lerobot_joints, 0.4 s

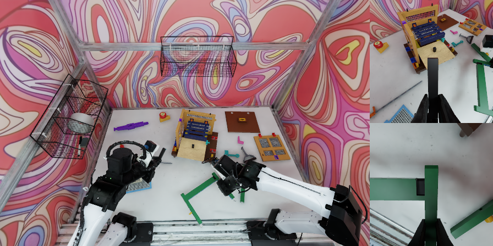R joints 52 74 50 -52 4 18, 166 -111 105, 21 16 -97, 54 -84 -2, 14. L joints -18 39 46 -40 20 12, 216 172 258, 65 -56 -52, -65 -76 1, 12. Camera -119 63 905, 63 -1 -77, -2 -100 -1
{"right_j1.pos": 52.2, "right_j2.pos": 73.7, "right_j3.pos": 49.8, "right_j4.pos": -52.2, "right_j5.pos": 4.0, "right_j6.pos": 18.3, "right_grip.pos": 15, "left_j1.pos": -18.2, "left_j2.pos": 39.1, "left_j3.pos": 45.6, "left_j4.pos": -40.0, "left_j5.pos": 19.6, "left_j6.pos": 12.4, "left_grip.pos": 13}

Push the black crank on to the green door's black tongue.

{"right_j1.pos": 51.0, "right_j2.pos": 72.5, "right_j3.pos": 52.5, "right_j4.pos": -52.2, "right_j5.pos": -1.9, "right_j6.pos": -4.7, "right_grip.pos": 0, "left_j1.pos": -18.2, "left_j2.pos": 39.1, "left_j3.pos": 45.6, "left_j4.pos": -40.0, "left_j5.pos": 19.6, "left_j6.pos": 12.4, "left_grip.pos": 0}
